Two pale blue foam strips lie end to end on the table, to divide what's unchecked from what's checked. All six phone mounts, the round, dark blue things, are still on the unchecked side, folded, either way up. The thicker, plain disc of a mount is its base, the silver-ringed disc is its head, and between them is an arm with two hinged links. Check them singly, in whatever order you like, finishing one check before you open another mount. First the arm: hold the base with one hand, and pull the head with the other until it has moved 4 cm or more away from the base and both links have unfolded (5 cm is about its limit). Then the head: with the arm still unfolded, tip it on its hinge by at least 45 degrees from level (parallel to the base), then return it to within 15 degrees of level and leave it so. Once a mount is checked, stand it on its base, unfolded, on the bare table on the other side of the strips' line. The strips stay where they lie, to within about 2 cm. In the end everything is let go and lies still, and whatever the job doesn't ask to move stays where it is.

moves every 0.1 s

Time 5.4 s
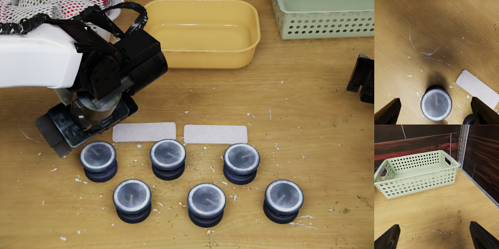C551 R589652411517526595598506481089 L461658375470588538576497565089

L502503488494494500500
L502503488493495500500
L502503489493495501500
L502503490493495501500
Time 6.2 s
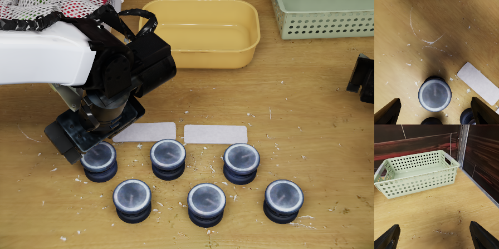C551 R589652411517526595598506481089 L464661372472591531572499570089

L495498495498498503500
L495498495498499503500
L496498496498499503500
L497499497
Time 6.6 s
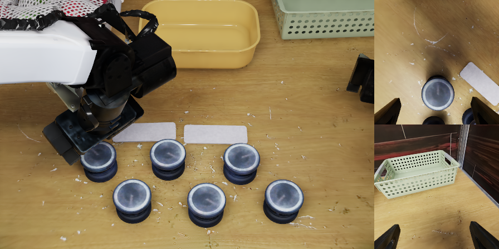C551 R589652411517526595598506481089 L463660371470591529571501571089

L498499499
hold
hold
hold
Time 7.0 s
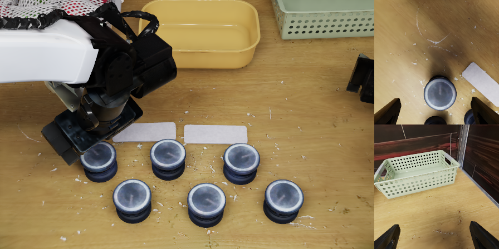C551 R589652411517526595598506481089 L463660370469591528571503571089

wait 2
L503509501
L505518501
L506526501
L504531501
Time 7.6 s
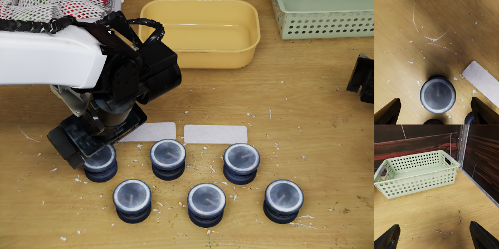C551 R589652411517526595598506481089 L464665370468591527571504571089

L503532500
L503531501
L503524502
L502517502
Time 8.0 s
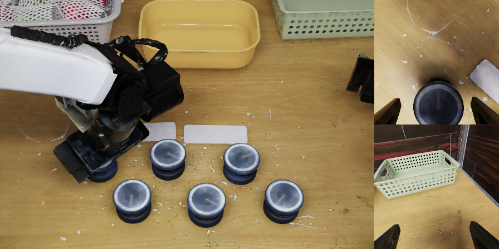C551 R589652411517526595598506481089 L465673370468591527571504571089

L502511502
L500508501
L498507499
L497506498
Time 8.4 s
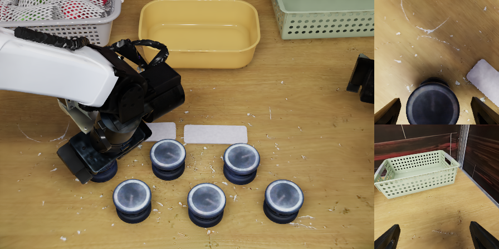C551 R589652411517526595598506481089 L466674371469591528571502571089

L497506498500500500460
L496505498500500501460
L496505498500500501460
L498505499500500500460
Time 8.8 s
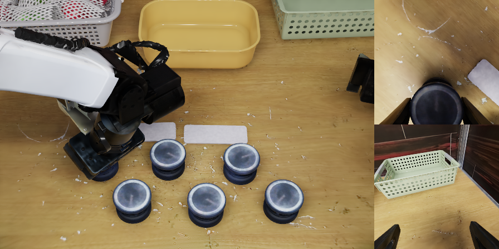C551 R589652411517526595598506481089 L465674371468591528571503570061

L498505499500500499460
L499505499500500499460
R498493500498497505500 L499498500502502494490
R496485499497494509500 L501491500504504490490
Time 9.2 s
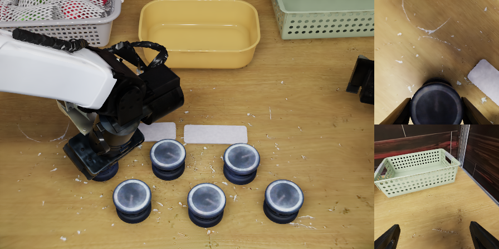C551 R589652410516528595598507481089 L465673370470591530571500570061

R487473498495491516500 L504483502506507483490
R478467497494488520500 L508474506507508479490
R466476494489486524500 L514467512510510476490
R460489490485485526500 L519465515511511475490
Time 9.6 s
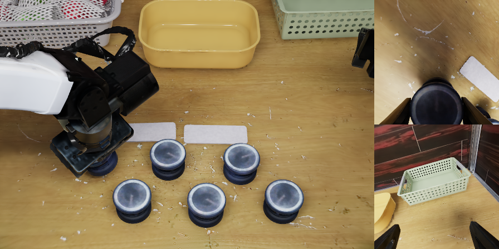C551 R585637410502528596597522491089 L465667370488592536573483566061

R456499487482484527500 L521467515511513475490
R453500485483484527500 L522468515511513475490
R449497485485484527500 L524467516512513475490
R449492486486484527500 L526465517513513474490
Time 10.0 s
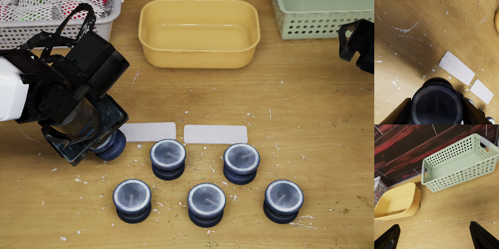C551 R573635407481539590590544500089 L468661373511589543572463558061

R449489487487485527500 L528463518513514473490
R450487487489485527500 L529461519514514473490
R449487486489485527500 L531459520515514472490
R450486486490485526500 L532457520517514471490
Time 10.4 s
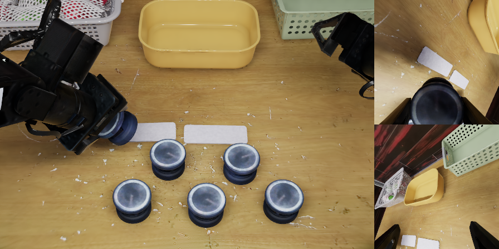C551 R559634404459541581576565506089 L473655376534581547566444550061

R450483487491485526500 L533455521517514471490
R450481488492486526500 L533452521519514470490
R450482489491486526500 L534449522520514470490
R451481490492486526500 L533447521521515469490
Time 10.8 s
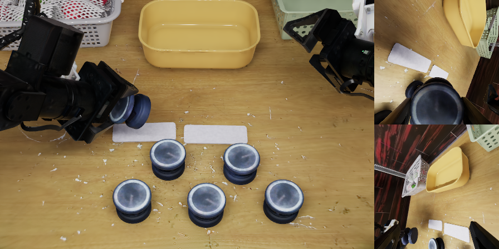C551 R545632400439537570558581507089 L479650380554568550554427541061

R452481491493486526500 L533445521521515469490
R452479491494486527500 L533445521521514469490
R452481490494486526500 L533446519521514469490
R456484489494487525500 L531446516520513470490
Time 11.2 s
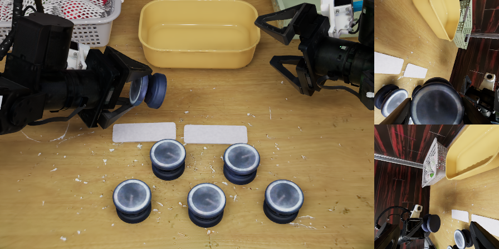C551 R531629398423526558536593505089 L486644385572549549539413530061

R467486491496490519500 L525448513519511474490
R472486493497491517500 L521448511519510476490
R476485494498492516500 L518449510519509478490
R477489493498492514500 L516453508518508480490
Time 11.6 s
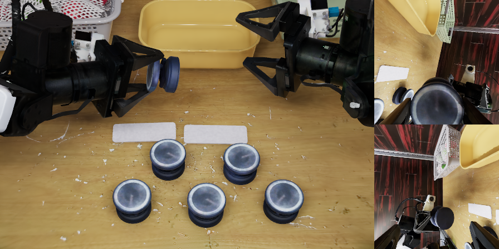C551 R523627397416517551520598502089 L491640389582533548525406522061

R481491493498493512500 L514457506516507482490
R485490494499495510500 L511459504515506484490
R487491494500495509500 L510460504515506485490
R488493494500495509500 L510462503515506485490
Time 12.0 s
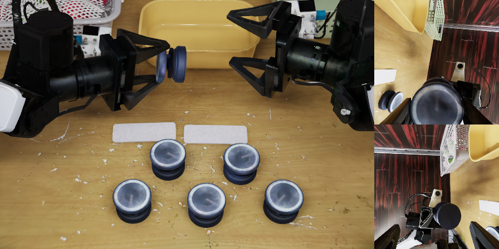C551 R519626396412510547511599500089 L494637391586523546516403518061

R487495494499494509500 L510464502515506486490
R487495494499494509500 L510464501515506486490
R488494494499495508500 L509463500515505486490
R492494494500496506500 L507464499514505488490
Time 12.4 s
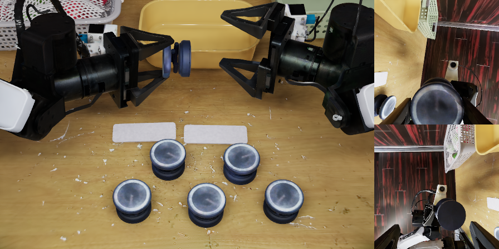C551 R516626396410505544504600497089 L496635392588515546509402515061

R495495494501497504500 L505466498514504490490
R497497495501498502500 L503468497513504492490
R497499495 L503470497512503493490
R497500496 L502473496511503494490
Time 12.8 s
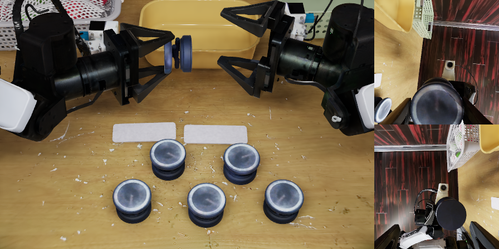C551 R515625395410503543502600498089 L496633392588512546506401513061

R497500496 L502474497511503494490
R498500496 L502476497510503495490
R498500497 L501479498509502496490
R499500499 L501484499507501497490
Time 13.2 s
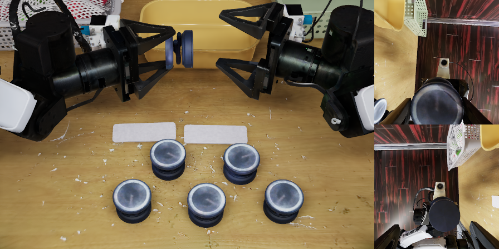C551 R515625394409503542502600498089 L497630392590506544504400507061

L500487500505501498490
L500491500504500499490
L500493501
L500495500
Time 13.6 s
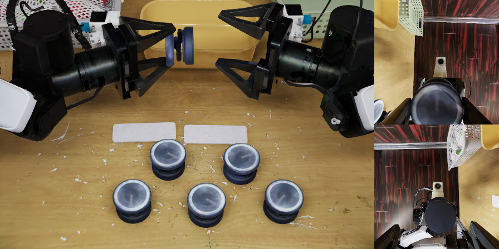C551 R515625394409502542502600498089 L497628391590504543502400505061

L499496501
L500497502
L500499502
hold
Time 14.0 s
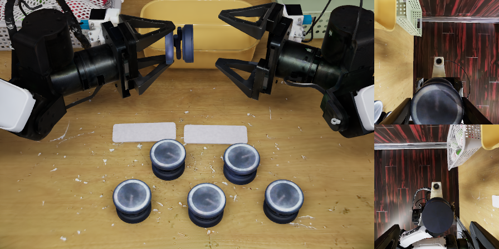C551 R515625394409502542502600498089 L497627391590503543502400503061

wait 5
L500502500
hold
hold
hold
hold
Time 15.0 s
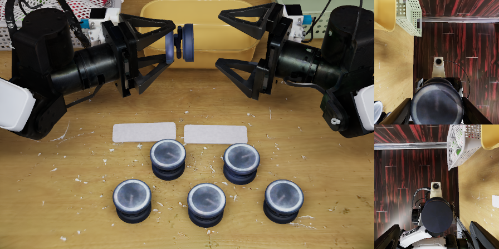C551 R515625394409502542502600498089 L497627391590503543502400503061

R492500501
R485501501
R478501502
R476500503
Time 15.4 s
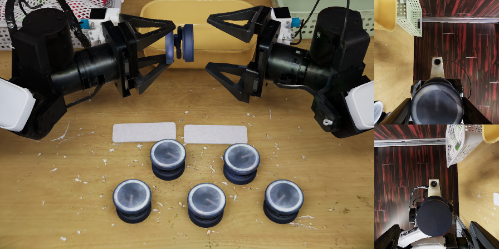C551 R509627394408504539503600497089 L497627391590504543502400503061

R477498505502502501500
R478496506502503501500
R484495506503504501500
R489494505503504501500
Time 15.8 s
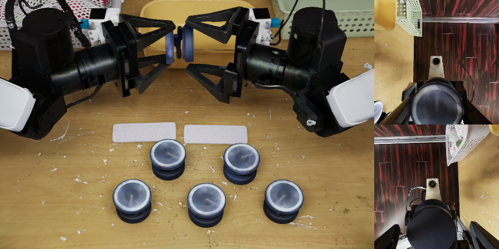C551 R502627394408504539503600497089 L497627391590504543502400503061

R495495505502504501500
R497496505502503501500
R498496504502502501500
R498496503
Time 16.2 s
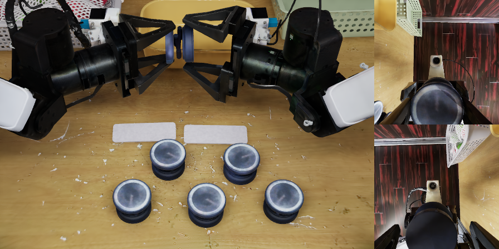C551 R502627394408504540503600497089 L497627391590504543502400503061

R499495502502501501460
R499495502502502501460
R499496501502501501460
R499498501501501500460
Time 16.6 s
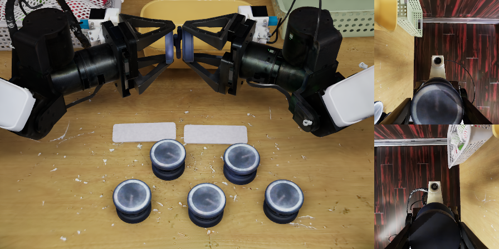C551 R502626395409503541502600498058 L497627392590504544503400503061

R499499500501501500460
R499499500501500500460
R501499499 L497500497500502499490
R503499497500498500490 L494500495500504500490
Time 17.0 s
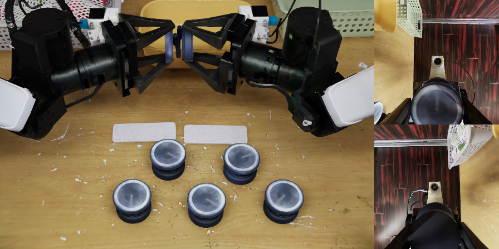C551 R501626395409502541502600498058 L497627392590504544503400503061

R507499497 L487500493500504500490
R511499497 L480500493499504499490
R515499498 L473501495
R519499500 L470500497
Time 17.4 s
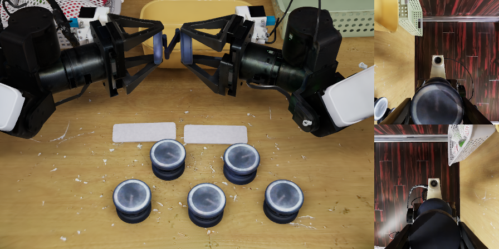C551 R501626393407503537502600499058 L492627392591504542503400502061

R522499502 L473500497499500499490
R523499504499504501490 L477500496
R522499506499505501490 L483501496498500499490
R520500506498506501490 L486501499498499498490
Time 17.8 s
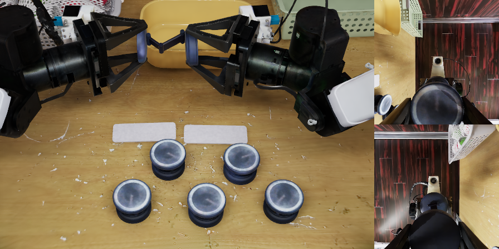C551 R503626393407502536503600500058 L487627391591504542503400501061

R516502500497500500490 L491504492497504500490
R514505494497494498490 L494507485496510501490
R513506491496488497490 L494508479496516502490
R513505490496484496490 L494508475495519503490
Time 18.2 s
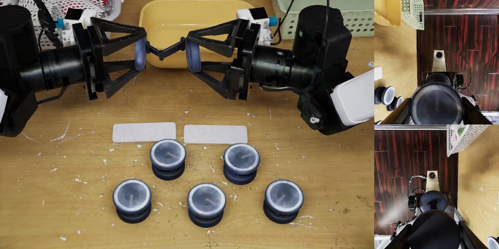C551 R503628390404505526505600499058 L486628388594506533505400503061

R512502493497482495490 L493506474496522503490
R512500495498481495490 L493505473496523504490
R511501495498482495490 L493507473496523504490
R511504495497484496490 L493510472494522504490
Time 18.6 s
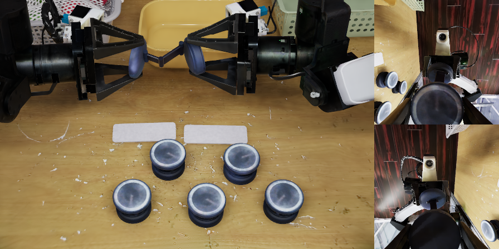C551 R502626387401509506509600501058 L486627383598509515509400500061

R512507496496488496490 L493513474493519504490
R511505499496490497490 L493511476493517503490
R510503502497491497490 L493509478494515503490
R509499507498495498490 L494504485495511501490
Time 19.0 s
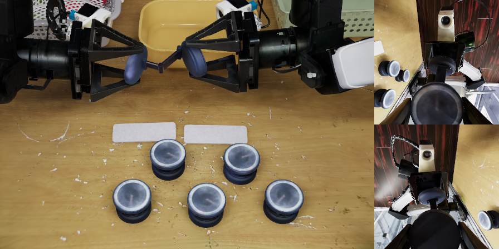C551 R502625385401511493510599503058 L485627379599512502512401498061

R509496511499498499490 L495500490496508500490
R510499509 L496503491495506500490
R510500509497502499490 L496504490495506499490
R511502507497502499490 L496506489494505499490
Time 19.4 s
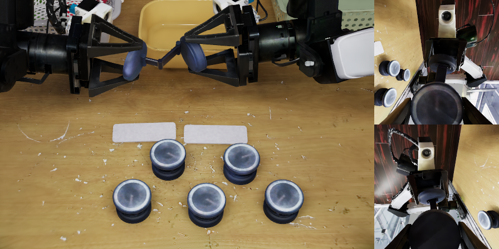C551 R501624386401511490510599505058 L485626380599513500513401496061

R511502507496503499490 L496506489494505499490
R511502507496503499490 L496506490494505499490
R511502508496503499490 L496506490494505499490
R510502508497503499490 L496505491494504499490
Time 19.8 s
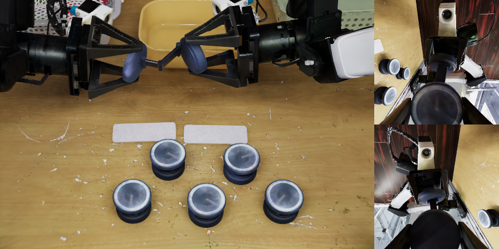C551 R502625386401511489511599504058 L485626379599513499513401497061

R510501509497503499490 L496505492495504499490
R510501509498504499490 L496504492495504499490
R510501509498504499490 L496504493495503499490
R510501509498504499490 L496504493495503499490
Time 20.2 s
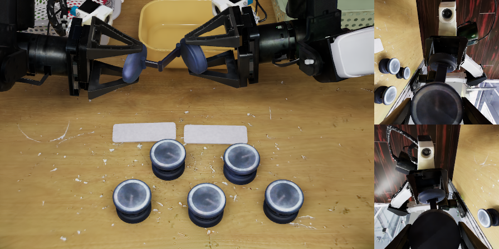C551 R502625385401511489511599504058 L485626379599513499513401497061

R510501510497504499490 L496504493495503499490
R510495516499509501490 L498497503498498497490
R509490523501515503490 L499489512500492495490
R511491526501521505490 L499491516500486493490
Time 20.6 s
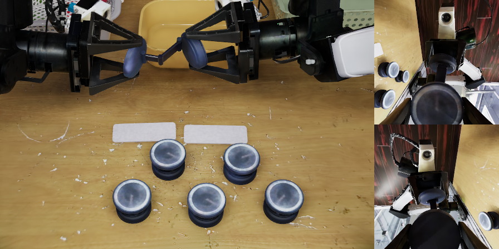C551 R502623388401510494510599504058 L485625381599512504512401497061

R512494524500525506490 L499495516499482493490
R513497521499528506490 L500498515498480492490
R513496522500530507490 L500497518498478492490
R513495523500531507490 L499496522499477492490
